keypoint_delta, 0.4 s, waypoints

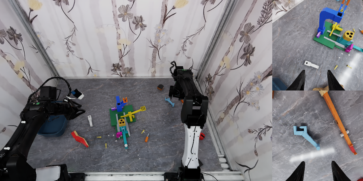R 261 811 600, 3 100 7, 97 -1 -26, 45. L -303 688 439, 54 71 45, 65 -1 -76, 37. Camera 903, 0 77 64, 100 0 0

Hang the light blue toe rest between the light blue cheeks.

R500502498503500494495500497 L500500500503500497497500503
